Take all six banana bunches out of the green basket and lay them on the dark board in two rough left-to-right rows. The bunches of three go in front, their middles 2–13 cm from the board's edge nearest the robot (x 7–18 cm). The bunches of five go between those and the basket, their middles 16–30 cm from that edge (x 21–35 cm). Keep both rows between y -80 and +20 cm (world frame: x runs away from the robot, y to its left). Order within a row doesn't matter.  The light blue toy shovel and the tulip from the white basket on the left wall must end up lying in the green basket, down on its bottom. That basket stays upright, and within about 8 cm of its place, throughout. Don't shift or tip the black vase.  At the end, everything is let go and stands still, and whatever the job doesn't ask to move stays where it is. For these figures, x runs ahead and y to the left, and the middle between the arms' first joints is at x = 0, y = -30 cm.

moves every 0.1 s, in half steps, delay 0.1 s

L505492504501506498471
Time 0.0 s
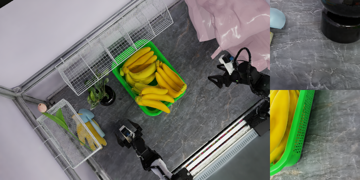C581 R592848326425559531560541569091 L481876259437544564571501570091

L509484507504510495471
L518462516507522491485
L522438524513530490500
L526418535517540488500
L537416541518548483500
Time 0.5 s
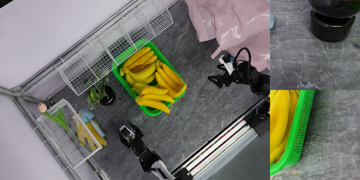C581 R592848326425559531560541569091 L483870261447545572579494562063

L545426540513552480500
L552430538513556477500
L556430536513556477500
L557428534514556478500
L558424532514558478500
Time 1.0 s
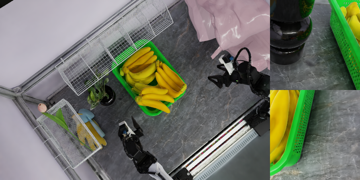C581 R592848326425559531560541569091 L489856269476542588591478535063

L560422531514558478500
L555428527514554478500
L552442525513550477500
L543462516507540481500
L534470511507532485500
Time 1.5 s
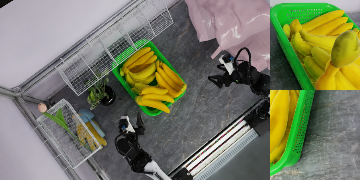C581 R592848326425559531560541569091 L496843275507534594594466505063

L523480503505520491500
L514488501504512495500
L508492499501508498500
L503490500503506500500
L500490500
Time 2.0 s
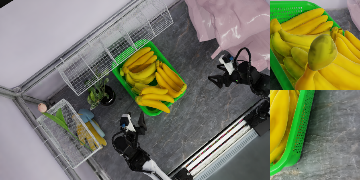C581 R592848326425559531560541569091 L499842275515533593592461499063

L499490502
L499492502
L500494500
hold
hold
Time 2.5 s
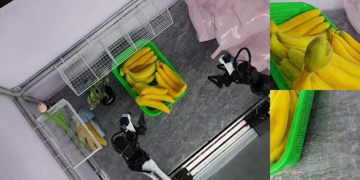C581 R592848326425559531560541569091 L499840276517532593592462496063

hold
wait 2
L498506522494500498500
L499512544489500494500
L502516557491512495500
L507522556492520497500
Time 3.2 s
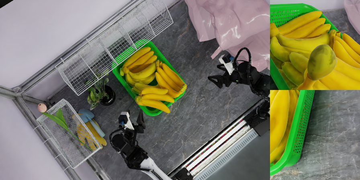C581 R592848326425559531560541569091 L498840281520533592592461494063

L508522542498526499500
L516518532503530502500
L527514531506530502500
L533512533506528502500
L529508525504520501500
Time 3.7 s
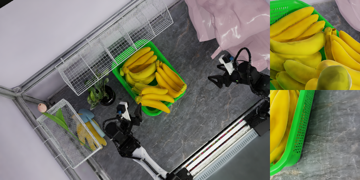C581 R592848326425559531560541569091 L498844288533533589590461481063

L526506522504514501500
L523506520503510500500
L519504517502506501500
L515504519502506501500
L513502520
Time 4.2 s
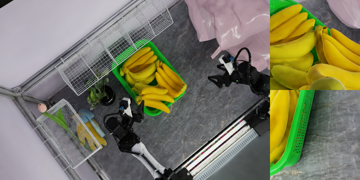C581 R592848326425559531560541569091 L501845291538532587589461476063

L509502517
L511504519
L510504520
L510506523
L509506525
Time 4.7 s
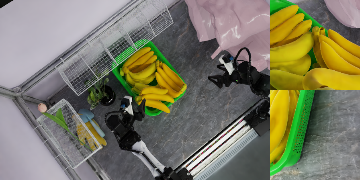C581 R592848326425559531560541569091 L503846293540532586589462473063

L504506521
L501502516
L499502512
L499500512
L500502510
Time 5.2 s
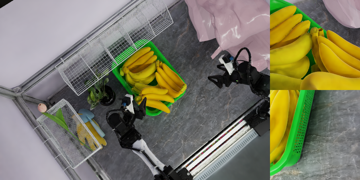C581 R592848326425559531560541569091 L503846295540531586588462473063

L500502510
L499502507
L499504504
L499504502
hold
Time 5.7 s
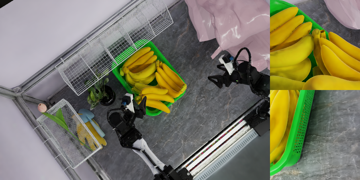C581 R592848326425559531560541569091 L503846296539532587589462474063

hold
hold
hold
L504500498500500500460
L507500498500500500460
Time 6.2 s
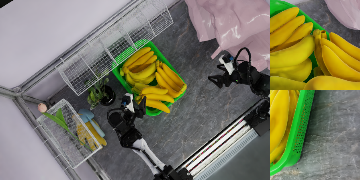C581 R592848326425559531560541569091 L503846296538532587589462474044

L507500498500500500460
L505500496501500498471
L504500495501500498473
L504500495501502498474
L504476495500502500474
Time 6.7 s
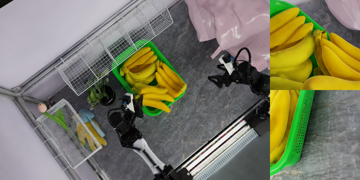C581 R592848326425559531560541569091 L503846296538532587589462475027

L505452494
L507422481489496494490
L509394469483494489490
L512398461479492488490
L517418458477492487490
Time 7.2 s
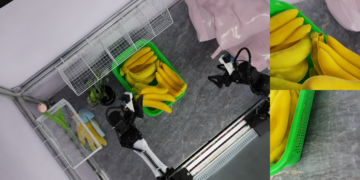C581 R592848326425559531560541569091 L503836295538535586588458478027

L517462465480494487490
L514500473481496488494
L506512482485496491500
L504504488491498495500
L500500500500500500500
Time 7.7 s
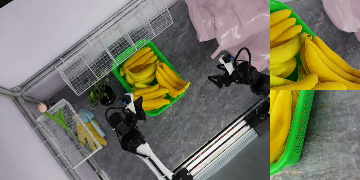C581 R592848326425559531560541569091 L505831292538540584587453483000

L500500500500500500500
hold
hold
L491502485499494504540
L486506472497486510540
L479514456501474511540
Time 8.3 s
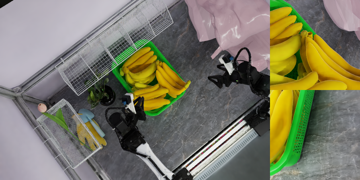C581 R592848326425559531560541569091 L505834291537541583587452485039

L469510446508464516524
L461506452516458515516
L457500467522458514500
L456498481524460511500
L456494489525464507500
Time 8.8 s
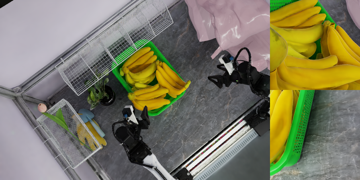C581 R592848326425559531560541569091 L503842281516541590589456504061

L458486493525468507500
L462480493524470508500
L469476494524474508500
L472476494521478509500
L474476495519480507500
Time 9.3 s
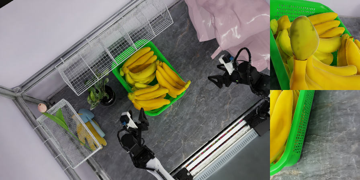C581 R592848326425559531560541569091 L499845279502533594588454514061

L475480493519480507500
L478482493518480506500
L479482491518482506500
L481476495515486507500
L485472496514490508500
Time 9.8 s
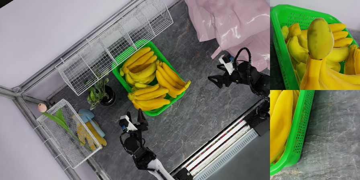C581 R592848326425559531560541569091 L497847278493527596586453520061

L488472499509494507500
L491476498507494508500
L492480497505496506500
L492480497505496506500
L495482496506498505500
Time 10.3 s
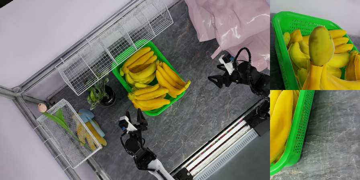C581 R592848326425559531560541569091 L496845278491524597586454520061

L495490496
L497496498
hold
hold
L500504500
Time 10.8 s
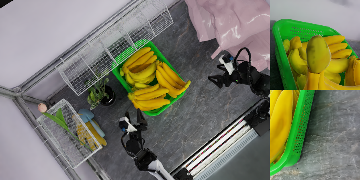C581 R592848326425559531560541569091 L495843278490522597587455519061

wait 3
L500506520
L497510540499498502500
L495516559
L492516572
L489504567
L486498560505498504500
L488494551505498504500
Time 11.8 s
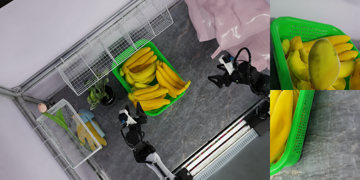C581 R592848326425559531560541569091 L494847288489524597587455521061

L490498545
L494498541
L495498536
L496498535
L496500532
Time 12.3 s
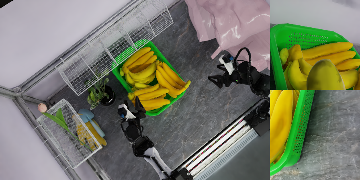C581 R592848326425559531560541569091 L493848293488523597587455521061

L496502532
L498502532
L498502532
L498502532
L498502526
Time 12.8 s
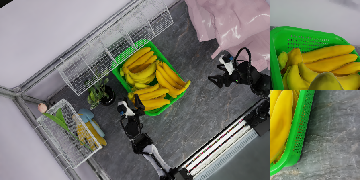C581 R592848326425559531560541569091 L492848296488522597587455521061

L500502520
L501500516
L502500517
L502500517
L502500517
L500500513
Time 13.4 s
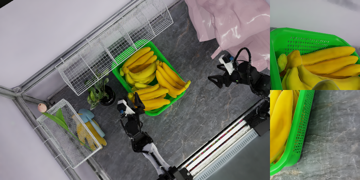C581 R592848326425559531560541569091 L492848298488522597587455521061

L499502507
hold
hold
hold
hold
L500500500500500500460
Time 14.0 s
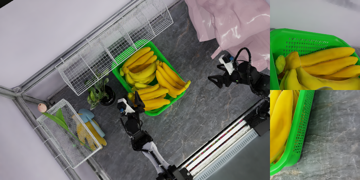C581 R592848326425559531560541569091 L492848299488522597587456521061

L500500500500500500460
L500500500500500500460
L500500500500500500472
L500500500500500500473
L500502500500500500474
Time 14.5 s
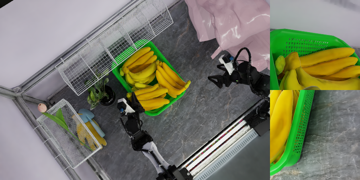C581 R592848326425559531560541569091 L492848299488522597587455521027

L500500500500500500474
L500482500
L500464500
L503438490500502497490
L507412481499504494490
L513408467500506490490
L518410461501510488490
L515444464501508488490
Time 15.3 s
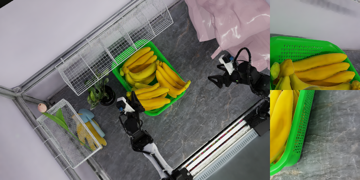C581 R592848326425559531560541569091 L493837298490522597586454520027

L512476474497506490490
L514492485496506492490
L513490487499504494490
L510482487
L509478489
